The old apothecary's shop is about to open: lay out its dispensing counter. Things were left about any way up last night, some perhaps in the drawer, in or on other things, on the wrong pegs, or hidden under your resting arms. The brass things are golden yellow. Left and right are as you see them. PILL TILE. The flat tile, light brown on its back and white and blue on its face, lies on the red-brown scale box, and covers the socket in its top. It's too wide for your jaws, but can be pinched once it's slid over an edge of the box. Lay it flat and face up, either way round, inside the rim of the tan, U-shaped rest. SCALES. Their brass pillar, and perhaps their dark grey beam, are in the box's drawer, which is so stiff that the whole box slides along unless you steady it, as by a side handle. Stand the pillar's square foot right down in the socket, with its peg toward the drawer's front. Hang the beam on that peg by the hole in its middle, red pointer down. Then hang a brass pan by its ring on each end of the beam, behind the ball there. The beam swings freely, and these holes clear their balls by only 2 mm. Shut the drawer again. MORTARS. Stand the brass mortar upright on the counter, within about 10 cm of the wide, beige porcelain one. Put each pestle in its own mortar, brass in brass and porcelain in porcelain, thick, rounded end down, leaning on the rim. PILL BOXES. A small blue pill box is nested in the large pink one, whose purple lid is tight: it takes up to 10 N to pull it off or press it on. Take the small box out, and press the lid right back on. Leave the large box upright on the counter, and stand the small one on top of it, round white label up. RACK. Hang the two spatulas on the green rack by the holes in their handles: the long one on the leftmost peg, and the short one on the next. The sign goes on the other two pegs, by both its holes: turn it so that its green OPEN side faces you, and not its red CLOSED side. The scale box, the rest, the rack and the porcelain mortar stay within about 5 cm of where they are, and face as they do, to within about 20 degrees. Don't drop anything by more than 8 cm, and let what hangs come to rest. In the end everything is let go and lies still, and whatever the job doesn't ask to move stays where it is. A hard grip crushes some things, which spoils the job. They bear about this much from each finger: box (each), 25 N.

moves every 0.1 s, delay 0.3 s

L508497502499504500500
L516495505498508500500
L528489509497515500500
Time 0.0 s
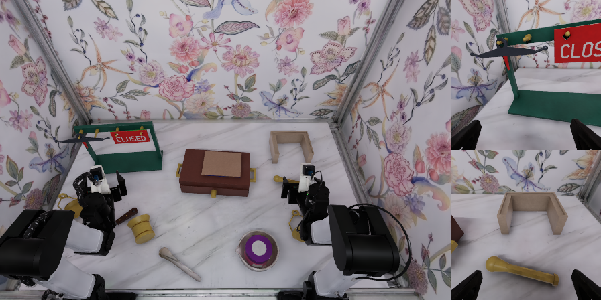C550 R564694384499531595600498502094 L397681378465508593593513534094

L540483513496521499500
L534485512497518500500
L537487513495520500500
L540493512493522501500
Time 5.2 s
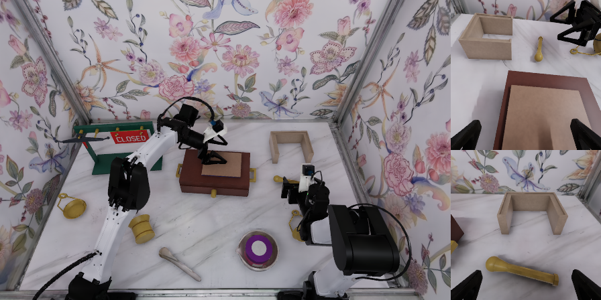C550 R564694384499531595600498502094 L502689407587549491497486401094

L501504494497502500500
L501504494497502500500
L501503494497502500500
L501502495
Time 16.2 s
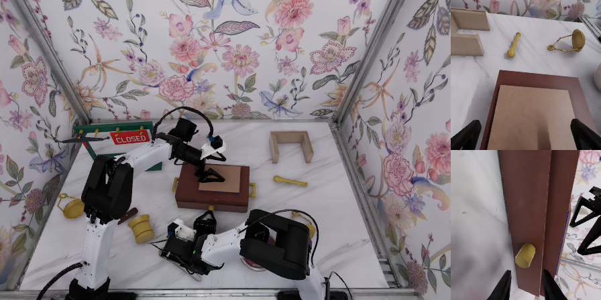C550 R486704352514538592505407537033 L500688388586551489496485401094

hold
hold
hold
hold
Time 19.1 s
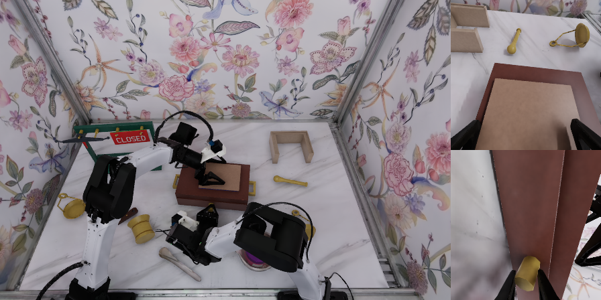C550 R488707360516536592507407535023 L500692388586550490496487401094

R497501495 L499506496
R498501497 L498506497
R498501497 L498506497
R498501497 L498506497
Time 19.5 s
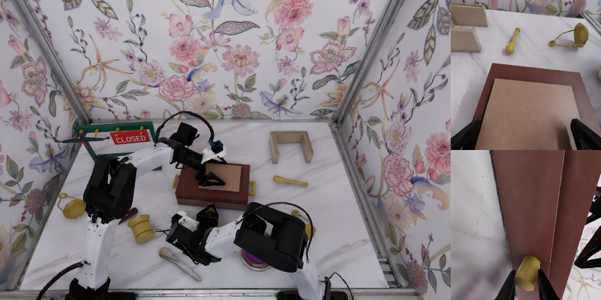C550 R488707360516536592507407535023 L501692387586550489495486401094

R499501497 L498506497
R499501497 L498505498
R499500498 L498505498
R499500498 L498505499
R499500498 L498505499
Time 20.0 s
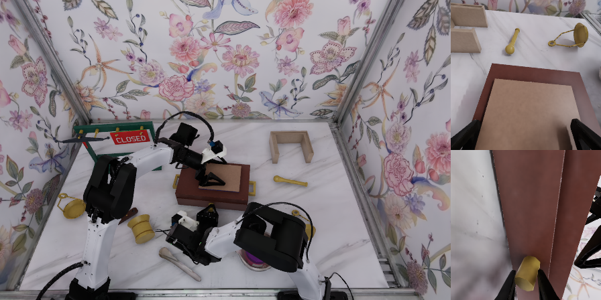C550 R488707360517536592507407535023 L501693387586550489495487401094

R499500498 L498505499
R498500499 L498505499
R498500499 L499504500
R498500499 L499504500
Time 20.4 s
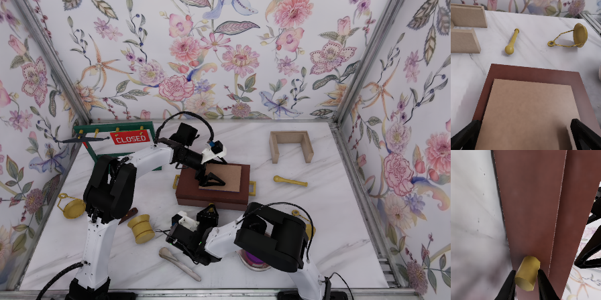C550 R488707360517536592506407536023 L501693387586550489495487401094

R498500499 L498504500
R498500499 L499504499
L499504500
L498504500
R499500504 L499506499
R500500509 L501507499
R501499514 L500507498
R502499518501500501500 L500507497
R502499523 L500507497
R502499527 L500507496
R503498531501502503500 L500507495
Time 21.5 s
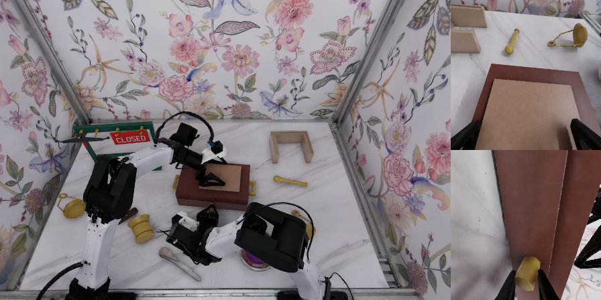C550 R488707360516536592505407536023 L501693387586550489495487401094

R505498535501503503500 L500506494497500502500
R507498536502503503500 L500506492496500502500
R509498537502504503500 L500506491495500502500
R510497536503505502500 L500505490495500502500
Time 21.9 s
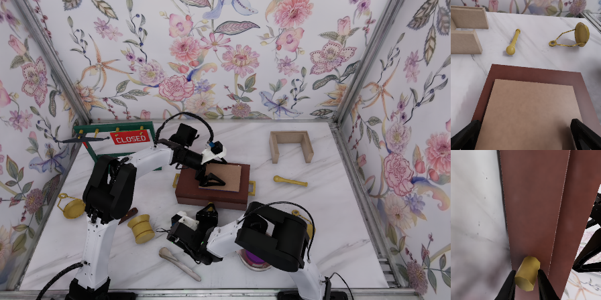C550 R487707361514537592503407537023 L501693387586549490495489401094

R512497535503506502500 L500505489494500502500
R513497535504506501500 L499505488493501502500
R514497537504507501500 L499505487493501502500
R515497536504507501500 L499505487493501502500
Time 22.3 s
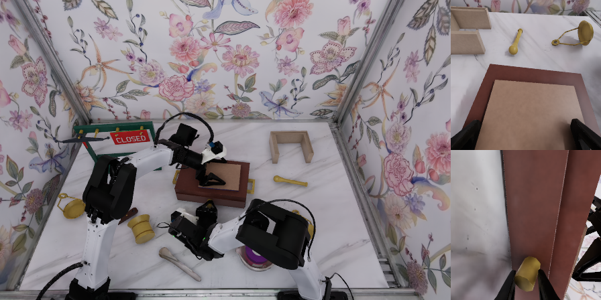C550 R486707364512539591504408539024 L501693388586550492496491400094

R515497534505508501500 L500505488493501501500
R515497532505508501500 L500505489494501501500
R516497531505509501500 L500505490494501501500
R516497530505509501500 L500505490494501501500
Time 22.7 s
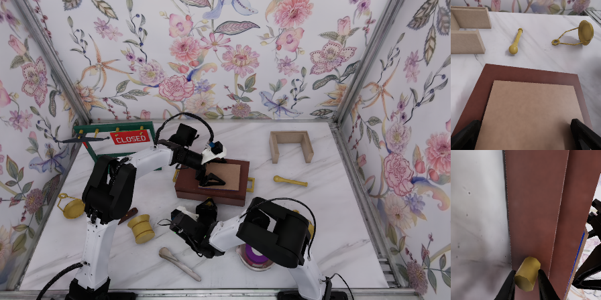C550 R486707366510539591503408539024 L501693388586550492496491400094

R516497530505509501500 L500505490494501501500
R516497530505509501500 L500505490494501501500
R516497530505509501500 L500505490494501501500
R516497530505509501500 L500505490494501501500
R516497530505509501500 L500505490494501501500
R516497530505509501500 L500505490494501501500
R516497530505509501500 L500505490494501501500
R516497530505509501500 L500505490494501501500
R516497530505509501500 L500505490494501501500
R500500500500500500500 L500500500500500500500
hold
R501500502
R503500504
R504499505 L500503498
R504498506 L500505496
R505498507 L499505491
R506497508 L499505485
R506497509 L498505481
R507496510 L499505479497500501500
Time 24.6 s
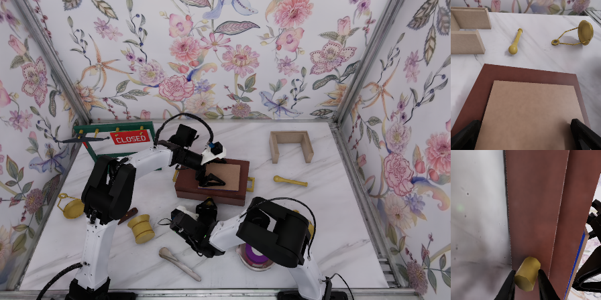C550 R486707366510540591503408539024 L501693388586550492496492400094

R507496510 L499505480497500501500
R506496509 L499505481497500501500
R506496509 L500504484497500501500
R506496509 L500504488497500501500
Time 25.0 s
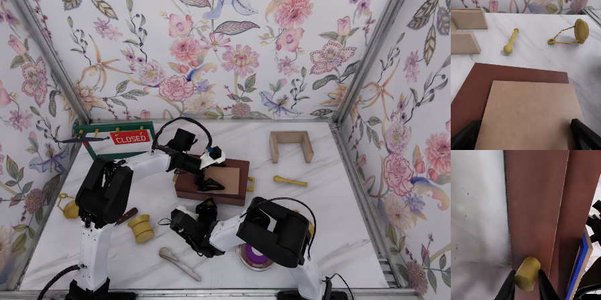C550 R486707366510540591503408540024 L500693384587549493496493400094

R506496509 L500504489497501501500
R506496509 L500504488497501501500
R505496508 L500504486497501501500
R505496508 L500504485497501501500
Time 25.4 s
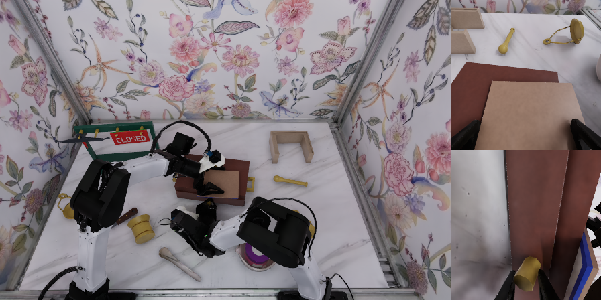C550 R486707366509540591503408540024 L499693380587549494497493400094

R505496508 L500504487497501501500
R505496508 L501504490497501501500
R504497507502502500500 L501504492497501501500
R504497507502503500500 L501504493497501501500
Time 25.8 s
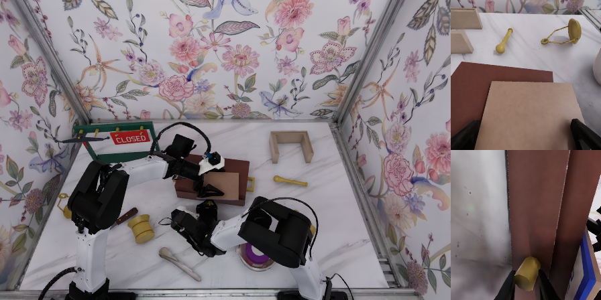C550 R486707366508541591503409541024 L499693378587549494497493400094

R504497507502503500500 L501504493497501501500
R504496508502503500500 L501504493497501501500
R504496507502503500500 L501504493497501501500
R504496507502503500500 L501504493497501501500
R504496507502503500500 L501504493497501501500
R504496508502503500500 L501504493497501501500
R504497507502503500500 L501504493497501501500
R504496507502503500500 L501504493497501501500
R504496507502503500500 L501504493497501501500
R504497507502503500500 L498495501495502502500
R504496507502503500500 L496486509494503502500
R506496510502503500500 L490478519493503502500
R507496512502503500500 L484472529496504499500
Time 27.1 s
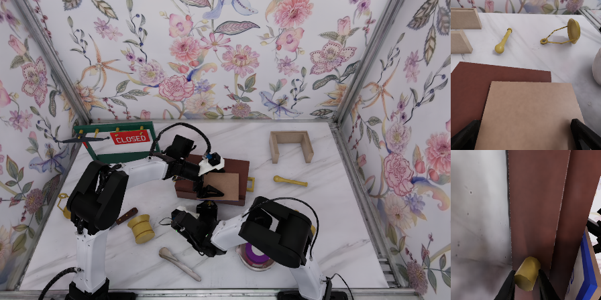C550 R486707366508541591502409541024 L499693377587549494497493400094

R507496512503503500500 L484472528500503497500
R507497511503503500500 L476472534505502495500
R508497509503504501500 L470471539510502493500
R508497509503504501500 L467469546514502491500
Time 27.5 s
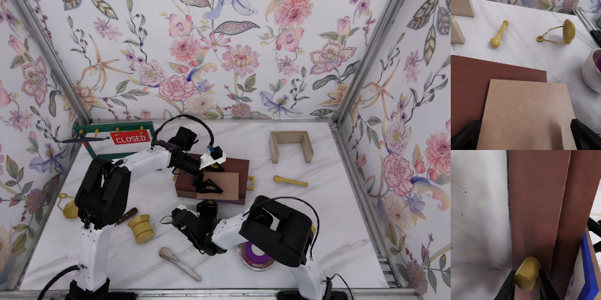C550 R486707367507542590502409542024 L498692379583554484495479402094

R508497508503504501500 L475469541516502490500
R509497508503505501500 L476467540517502489500
R509497508503505501500 L480465539518503489500
R509497508504505501500 L481463542520503488500
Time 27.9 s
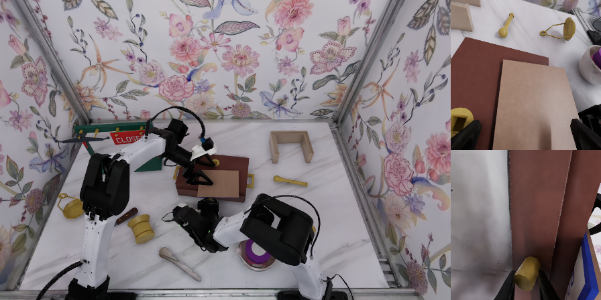C550 R487707369506543590501410543024 L489691386581555481497472404094

R509496507504505501500 L481463540520503488500
R509496506504505501500 L485463533520502488500
R510496508504506501500 L490463530519502488500
R511496509504506501500 L492464528519503488500
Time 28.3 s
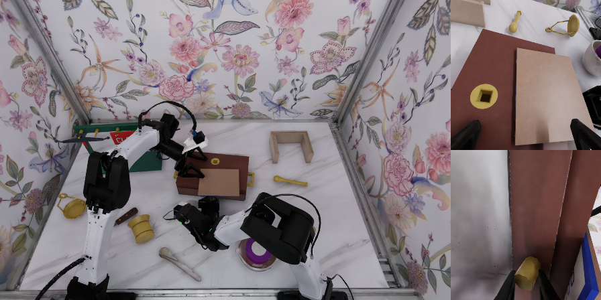C550 R487707370506543590500410543024 L482690393581556481497472404094

R511496509504506501500 L493464531520502487500
R512496510504506501500 L492466531520502487500
R512496510504506501500 L492466529519501487500
R512496510504506501500 L494466529520501487500
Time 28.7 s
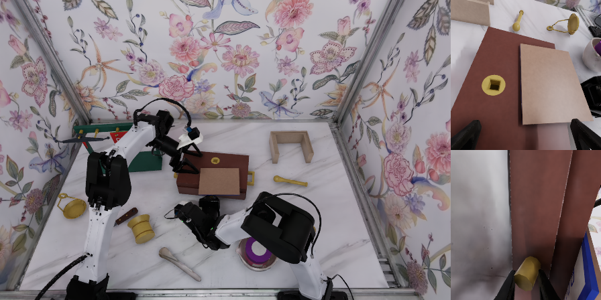C550 R487707371505543590500410543024 L478689396581556481496473404094

R513496511504507501500 L494466528519501488500
R513496512504507501500 L493466529520500488500
R513496510504507501500 L493467529520500488500
R511496508504507501500 L492468527519499488500
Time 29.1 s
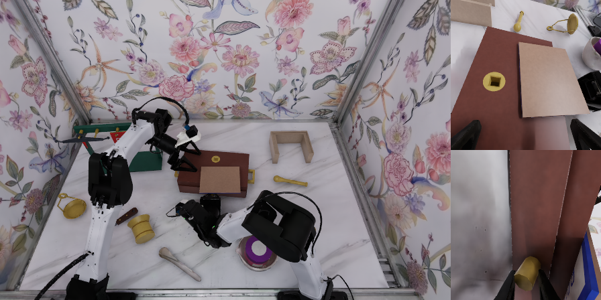C550 R488707373505543590500410543024 L477688397581555480494473404094

R510496506504507502500 L492468528519499488500
R510496505505507502500 L493468528519499488500
R510496505505507502500 L493468528519499488500
R510496505505507502500 L493469528520499487500
